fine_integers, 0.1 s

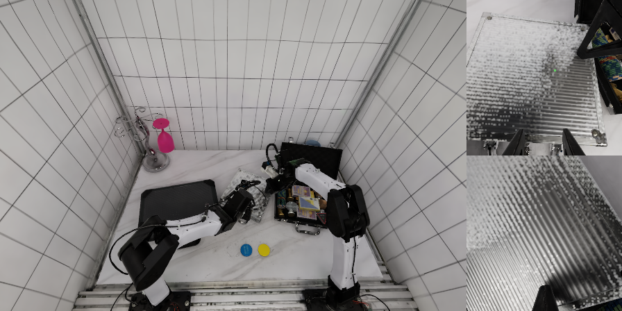R 417 -113 80, 12 41 -90, 48 -82 -31, 0. L 334 0 111, 66 -36 -66, -40 -91 10, 34. Camera -100 76 877, 68 -3 -73, -2 -100 2
41687,-11334,7988,-26627,-6447,-3043,0,33402,-25,11102,26078,-4861,11403,3387

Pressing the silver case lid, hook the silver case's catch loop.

40089,-12033,5563,-27093,-6271,-1722,0,32414,1403,8403,26908,-5331,10860,3466
